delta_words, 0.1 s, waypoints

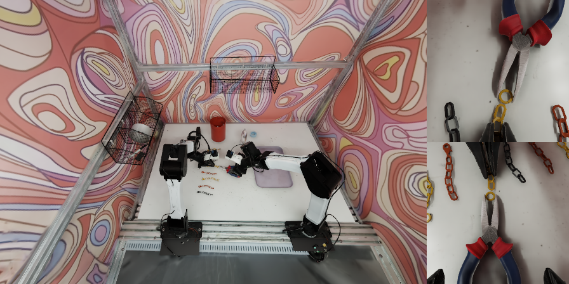R 86 824 477, -59 77 26, 36 -3 93, 83. L -38 865 517, 70 71 -5, -6 -1 -100, 9. Camera 880, -3 78 63, 100 4 0

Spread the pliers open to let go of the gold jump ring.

R right 10 up 20 near 5 tipnear 1 tipright 2 open 1 L down 1 tipaway 1 close 3
